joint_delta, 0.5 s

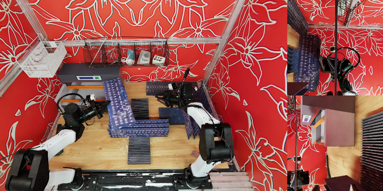R joints 4 94 66 -9 -54 48, 410 -143 214, 42 84 -35, 1 -39 -92, 36. L joints -6 76 34 42 48 -91, 347 143 256, 59 -80 1, 1 2 100, 2. Camera -125 -60 873, 64 1 -76, -1 -100 -2

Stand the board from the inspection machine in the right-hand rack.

R501426394797378786501 L442592639455604508498
